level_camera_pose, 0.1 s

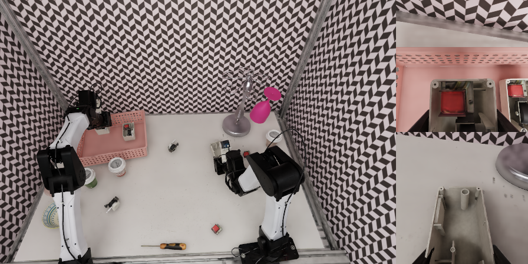R 105 844 568, -26 48 84, 96 1 29, 56. L -448 759 705, -12 81 57, 98 -1 22, 56. Camera 874, 0 76 65, 100 0 0
R526711392474548584596501529056 L388690426488581557598499522056

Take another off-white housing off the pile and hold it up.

R524703390471551581594500534015 L388703428489582556598499521015
